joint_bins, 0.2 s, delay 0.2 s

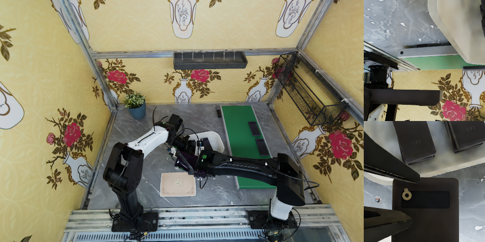R joints 67 105 82 -58 28 69, 215 9 129, 49 -5 -87, -7 -100 2, 47. L joints -26 103 75 -49 49 -108, 266 26 151, -22 -74 -64, 96 -27 -1, 19. Camera -119 85 871, 64 0 -77, -2 -100 -2

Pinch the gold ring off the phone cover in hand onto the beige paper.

128 128 128 128 128 128 8 128 129 125 132 128 128 55
